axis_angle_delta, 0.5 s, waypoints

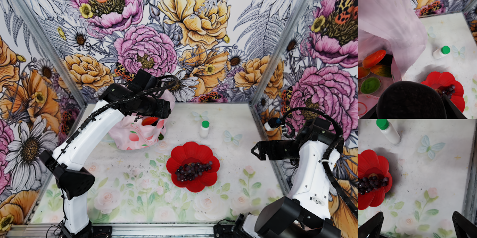R 258 -403 223, 47 24 -85, 17 -97 -18, 94. L 404 6 298, 51 -36 -78, -33 -92 21, 70. Camera -63 -60 797, 64 -1 -76, -1 -100 0

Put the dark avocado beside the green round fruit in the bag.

right position: 0.0 0.0 0.0
left position: 3.4 6.3 2.4; rotation: -0.54 0.14 0.83 19.8; gripper: 6.4
